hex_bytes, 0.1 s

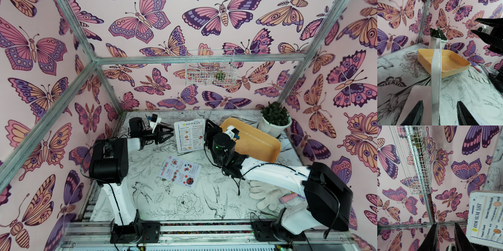R 84 524 440, -17 6 98, -1 100 -6, 21. L -101 636 476, 98 3 18, 17 -33 -93, 45. Camera 799, -1 77 63, 100 1 0

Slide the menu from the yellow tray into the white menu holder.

8447F27E7800800800C1080C80A7CD838811802812
